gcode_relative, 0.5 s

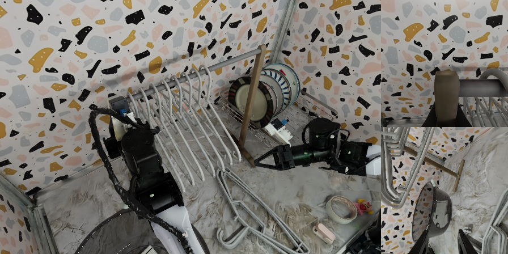R 346 -56 235, 52 80 -30, 24 -47 -85, 36. L 568 250 416, 100 -7 -1, -7 -100 -1, 17. Camera 134 338 870, 52 -37 -77, -56 -83 1

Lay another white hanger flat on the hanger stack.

T1 G91 G1 X59.6 Y18.7 Z47.6 A17.6 B0.6 C-1.7 S46.9
T2 G91 G1 X0.0 Y0.0 Z0.0 A0.0 B0.0 C0.0 S0.0
